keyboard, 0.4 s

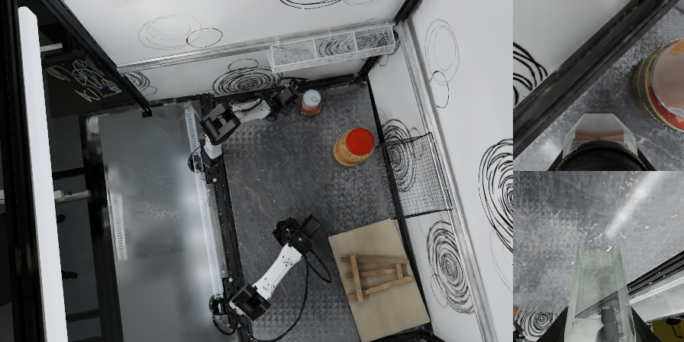R 100 1403 2, -28 91 30, -77 -3 -63, 44. L 131 1480 540, 31 86 41, 83 -3 -56, 44. Camera 1537, 0 99 16, 100 0 0

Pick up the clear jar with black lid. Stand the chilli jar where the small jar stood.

R> d11 r1 w3 e3 x44 L> x44
